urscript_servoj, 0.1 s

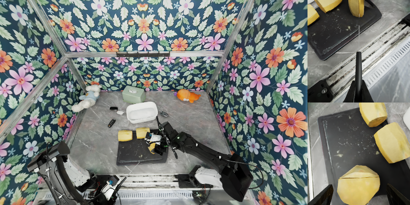R joints 43 69 42 -29 -20 -29, 181 -62 110, 14 60 -79, 97 -22 0, 82. L joints -142 72 49 -79 -44 -107, -42 121 135, 55 -45 -70, -63 -77 1, 9. Camera -112 -63 889, 63 0 -78, -1 -100 -1
servoj([0.7471, 1.1985, 0.7249, -0.5107, -0.3485, -0.5004]) # right
rq_move(30) # right
servoj([-2.4804, 1.2643, 0.8562, -1.3757, -0.7714, -1.8748]) # left
rq_move(230) # left

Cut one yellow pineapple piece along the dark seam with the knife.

servoj([0.7458, 1.2175, 0.6968, -0.4649, -0.3511, -0.4934]) # right
rq_move(32) # right
rq_move(254) # left
